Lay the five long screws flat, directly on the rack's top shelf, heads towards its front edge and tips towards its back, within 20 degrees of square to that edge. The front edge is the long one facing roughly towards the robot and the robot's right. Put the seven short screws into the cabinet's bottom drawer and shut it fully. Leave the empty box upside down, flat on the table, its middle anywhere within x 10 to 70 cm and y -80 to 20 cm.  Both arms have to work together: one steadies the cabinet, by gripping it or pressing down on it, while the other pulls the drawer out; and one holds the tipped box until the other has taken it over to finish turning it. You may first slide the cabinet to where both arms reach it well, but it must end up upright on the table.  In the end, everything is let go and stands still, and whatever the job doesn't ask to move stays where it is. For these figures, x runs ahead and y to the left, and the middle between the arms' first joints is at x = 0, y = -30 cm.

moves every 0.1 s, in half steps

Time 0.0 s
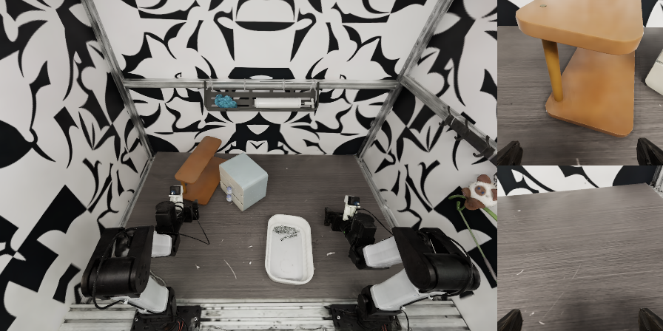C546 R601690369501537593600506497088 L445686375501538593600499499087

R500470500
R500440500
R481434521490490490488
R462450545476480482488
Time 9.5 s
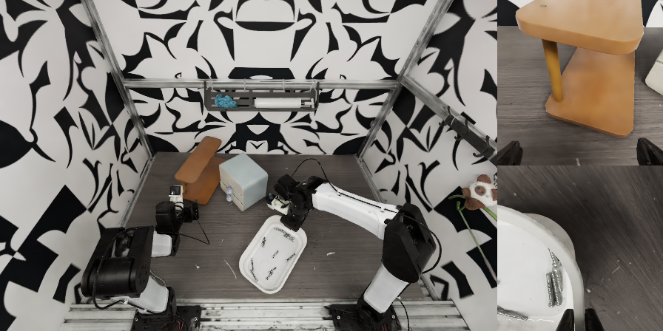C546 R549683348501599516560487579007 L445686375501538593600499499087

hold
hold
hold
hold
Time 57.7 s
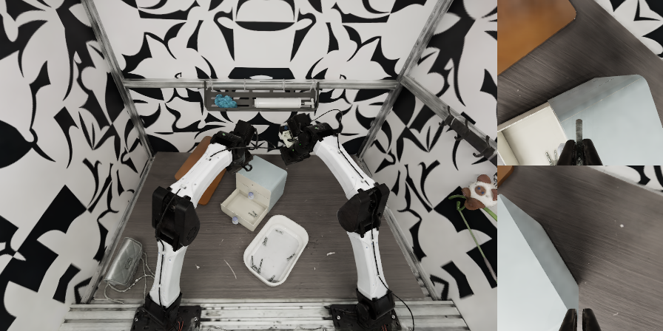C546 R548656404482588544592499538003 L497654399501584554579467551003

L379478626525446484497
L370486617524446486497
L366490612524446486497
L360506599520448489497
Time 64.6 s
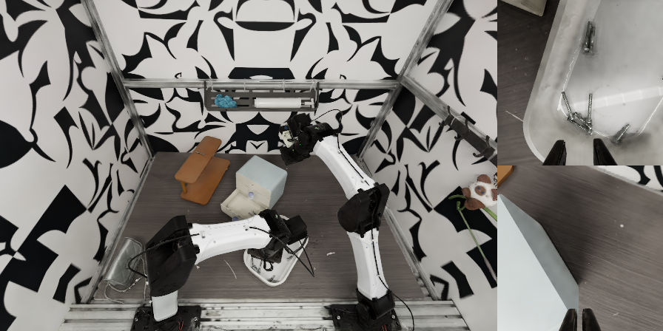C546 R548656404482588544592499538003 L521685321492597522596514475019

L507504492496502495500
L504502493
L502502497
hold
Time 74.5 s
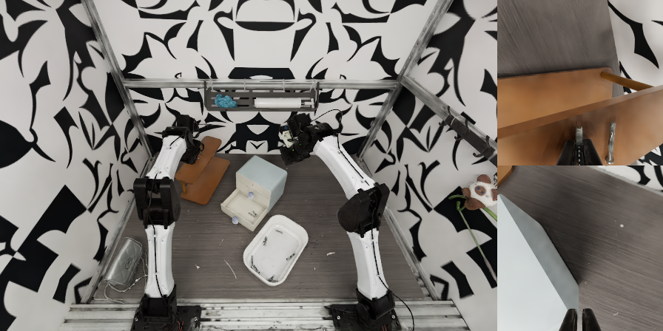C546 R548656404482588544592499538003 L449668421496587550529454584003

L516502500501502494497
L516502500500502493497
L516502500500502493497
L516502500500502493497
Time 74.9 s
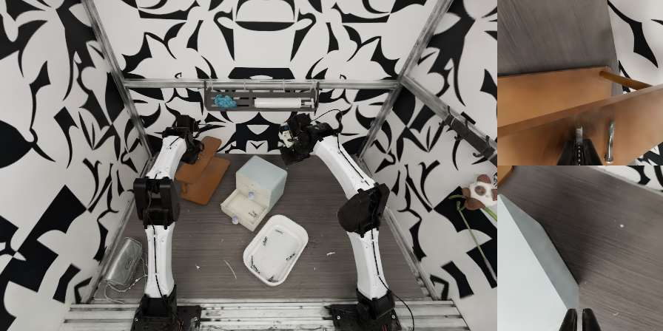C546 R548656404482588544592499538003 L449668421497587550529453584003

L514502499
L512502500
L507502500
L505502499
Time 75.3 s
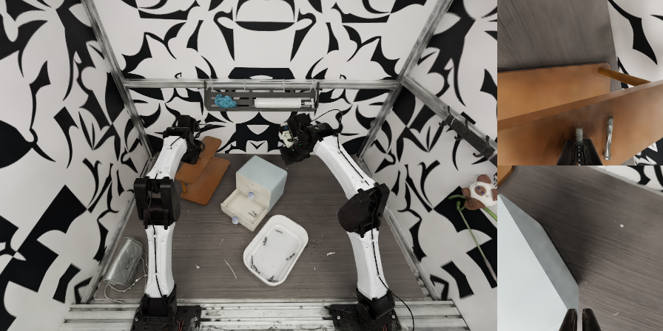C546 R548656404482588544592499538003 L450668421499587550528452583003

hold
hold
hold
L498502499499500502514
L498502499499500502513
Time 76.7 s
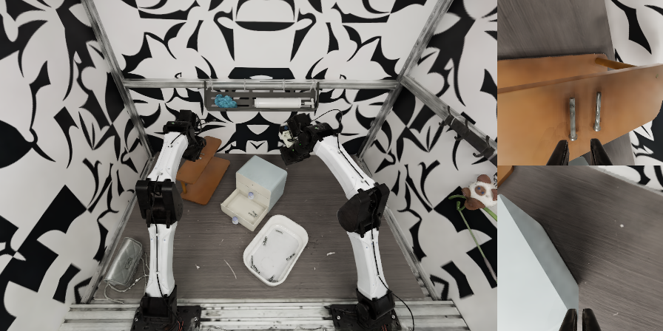C546 R548656404482588544592499538003 L454662419501588548530454584015

L569448484511518513500
L613450468510534522500
L635442451512544528500
L633434438514550531500
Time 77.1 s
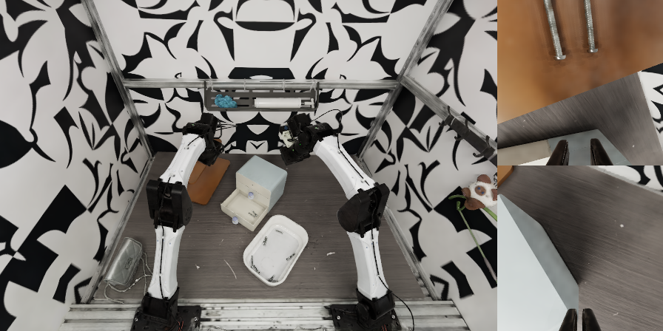C546 R548656404482588544592499538003 L475663411503590543549461578015

L623434430515550534500
L609446422513552538500
L604460419510552538500
L597472408508556542500
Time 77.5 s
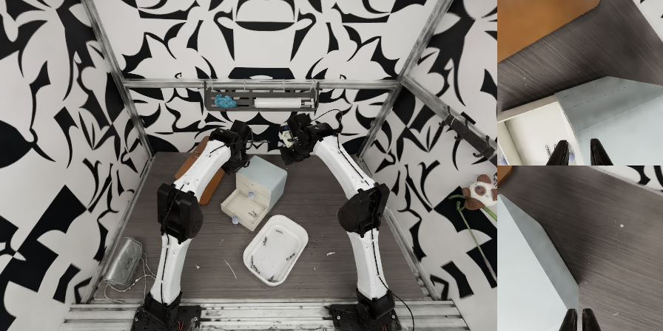C546 R548656404482588544592499538003 L499661395502591541576472558015

L593476403508558542500
L582480395507560543500
L578480393509562544500
L567490388508564546500
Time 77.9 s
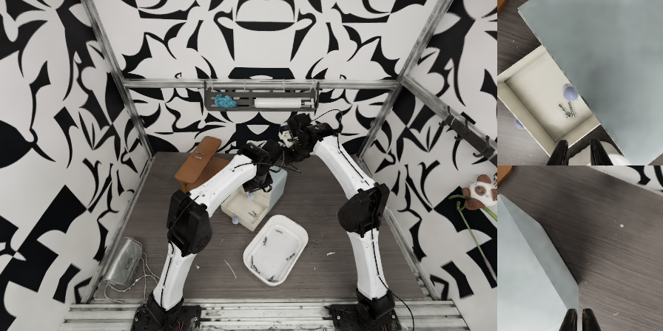C546 R548656404482588544592499538003 L517665374496593537596493528015

L560498387510566547500
L548514385506568550500
L540524387506568550500
L525542404504562549500
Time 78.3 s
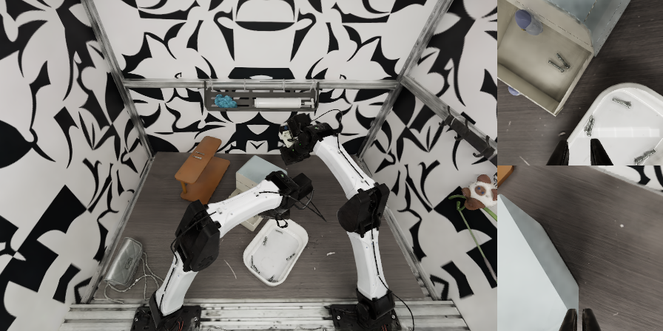C546 R548656404482588544592499538003 L528674350486592536597519489015

L512558419504556546500
L497556457503538534500
L495556485504524525500
L500530512507512511500
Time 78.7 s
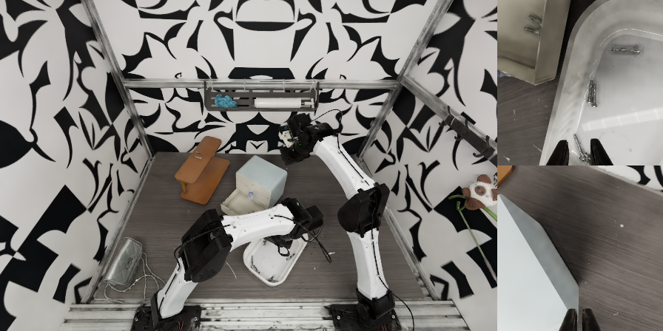C546 R548656404482588544592499538003 L528684337475590535587536467015

L504516525509506505500
L505500528509502501500
L506494526510502499500
L506494526510500499500
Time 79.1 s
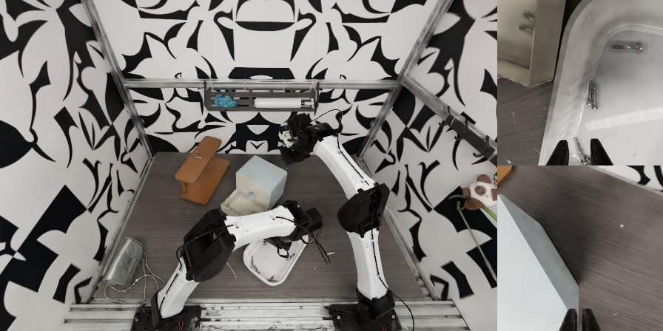C546 R548656404482588544592499538003 L528686337475590535586538465015

L507494525510500499500
L506496522510500499500
L504496516507500500500
L504494514
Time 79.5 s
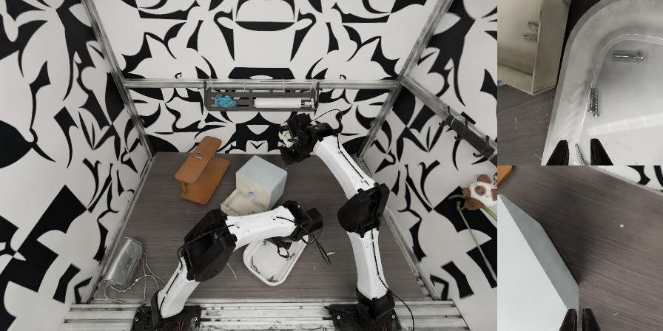C546 R548656404482588544592499538003 L528686339474589539585539466015

L502494508
L502496504
hold
hold
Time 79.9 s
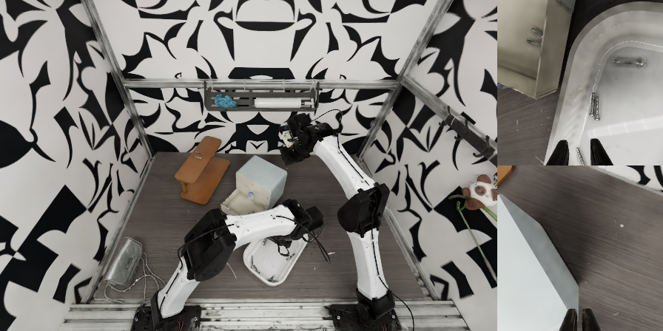C546 R548656404482588544592499538003 L528685340475588540586539467015

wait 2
L498522499
L498546499498502499500
L493566500
L487578502
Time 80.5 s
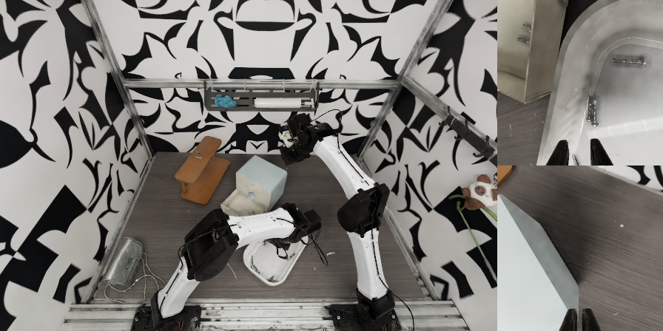C546 R548656404482588544592499538003 L528691340475588540585540466015

L492572507
L495566509
L499548506
L499534502
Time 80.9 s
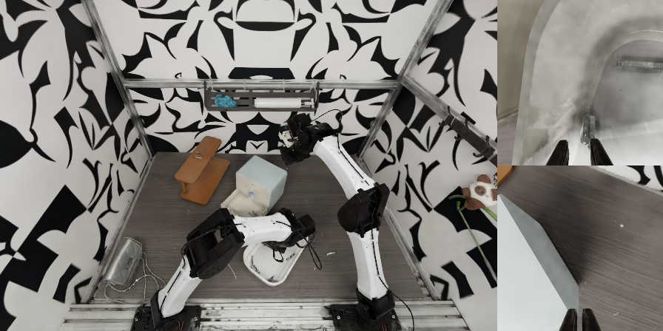C546 R548656404482588544592499538003 L527700341475588540585540466015

L500520500
L498514496
L496512495
L492512493
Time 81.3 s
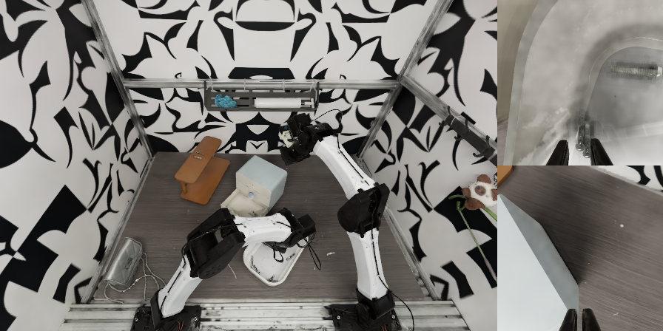C546 R548656404482588544592499538003 L528700342476588541586538467015

L490512494
L490512494
L492510493
L498506496
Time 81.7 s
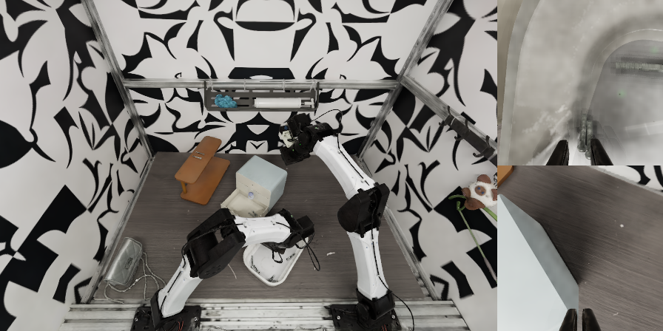C546 R548656404482588544592499538003 L526701341475588540586539466015

hold
hold
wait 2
L499508497
L499516497
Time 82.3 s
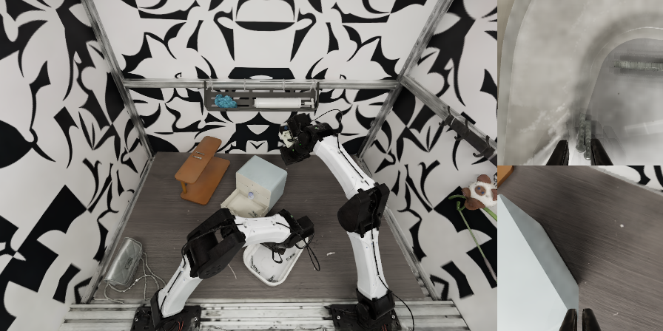C546 R548656404482588544592499538003 L526702341476589540586539466015

L500520500
L502520501
L502514501
L502510501
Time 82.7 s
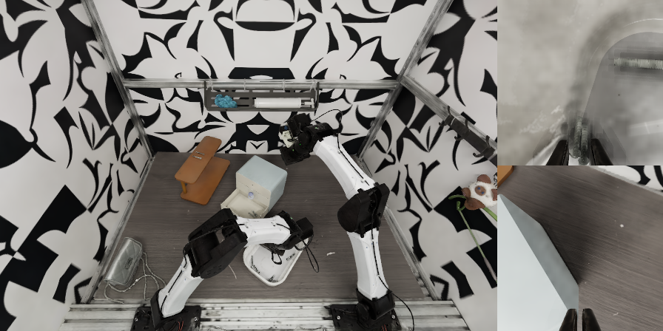C546 R548656404482588544592499538003 L526704341475589539585539466015

L502510501
L500510500
L500510500
L500510500
L500510500
L500510500
L500510500
L500510500
L503510499497502494494
L503512499495502488494
L508512498489500475500
L513510494483500462500
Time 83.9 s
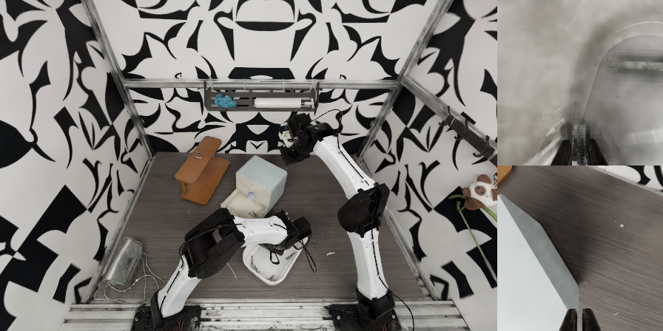C546 R548656404482588544592499538003 L526704341481590539587534465010

L518512492479500453500
L522514490476500449500
L522516490480502463500
L520518489485502478500
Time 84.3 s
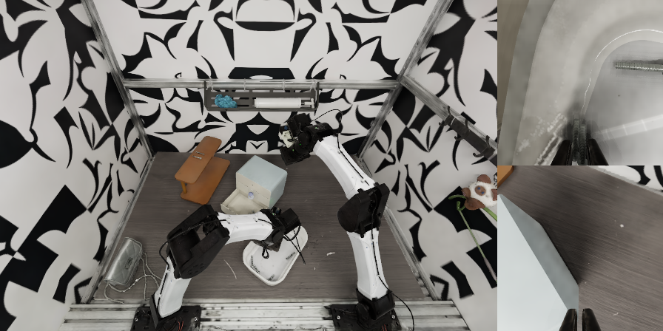C546 R548656404482588544592499538003 L526704342497595532592515465010

L519520488489504487500
L519520488492504491500
L517520487492504491500
L515518486491502492500
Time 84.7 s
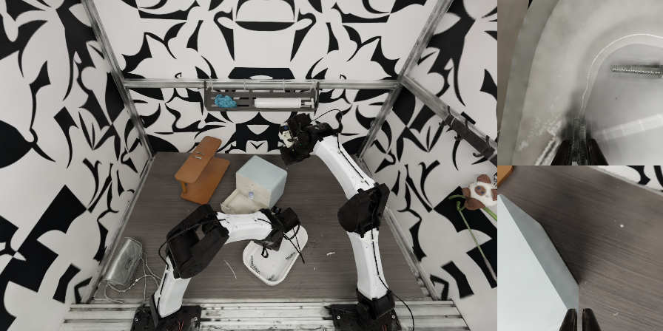C546 R548656404482588544592499538003 L526704342499595533592513464010

L513518485491502492500
L513518485491502492500
L513518485491502492500
L513518485490502494500
L513518485490502494490
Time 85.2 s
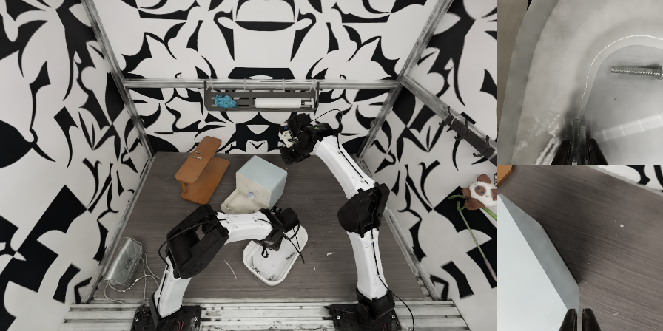C546 R548656404482588544592499538003 L527704342499595533592513464009

L513518485490502494490
L513520485490502494492
L513520485490502494492
L514510483490502494492
L513502482490502494492
L514476483490502494493
L515452481490502494493
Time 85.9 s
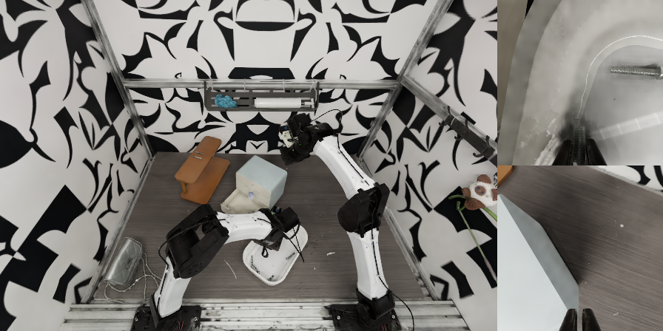C546 R548656404482588544592499538003 L527704341500595531592512464008

L521418480492502493493
L523388483497502494493
L525382489500500493493
L521386487502500492493
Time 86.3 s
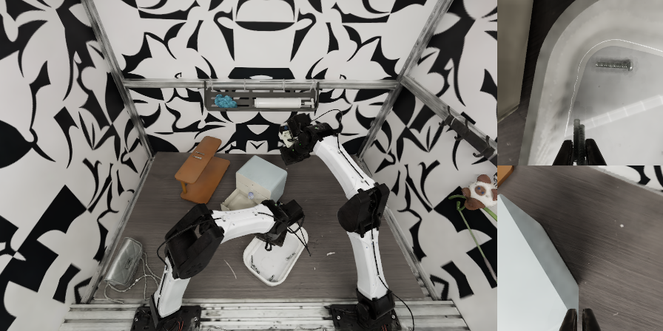C546 R548656404482588544592499538003 L529694341500596527592510463008

L513418485501500494493
L505446484
L503460488
L509460492502498492493
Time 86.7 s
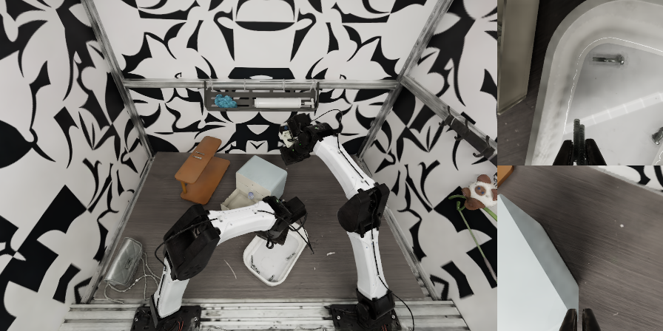C546 R548656404482588544592499538003 L529691340499597526592511462008

L513460494503498490493
L514458496506500490493
L515462497506500490493
L512470500505500491493
